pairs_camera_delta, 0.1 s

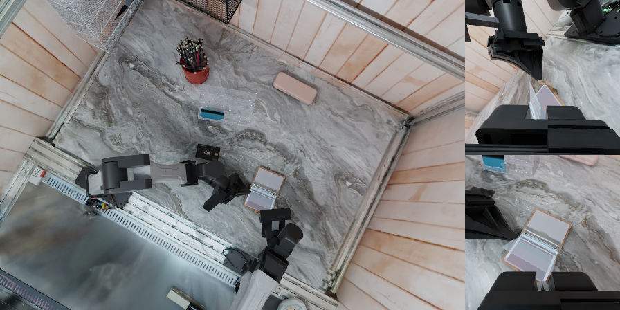R 128 217 1127, -6 -60 80, 100 -7 2, 0. L 54 128 1148, 79 57 24, -58 55 60, 1. Camera 1182, 0 -13 -99

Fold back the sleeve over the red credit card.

R: position x=+0 y=+2 z=+1 rotation rx=-0.5 ry=-0.2 rz=+0.1 | L: position x=-1 y=-1 z=+2 rotation rx=+0.3 ry=-0.7 rz=-0.3 grip=-1
